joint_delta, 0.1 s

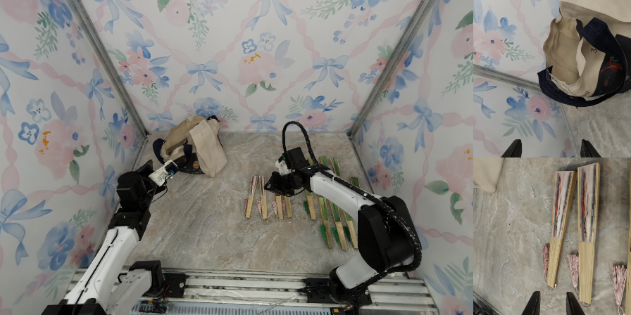R joints 23 94 64 -32 -24 34, 330 -93 118, 24 53 -81, -2 -83 -55, 21. L joints 4 52 30 7 -3 62, 340 333 237, 96 11 -27, -19 -48 -85, 50. Camera -94 2 850, 62 4 -78, 3 -100 -3

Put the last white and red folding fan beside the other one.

R450367517301666374499 L500500500500500500501
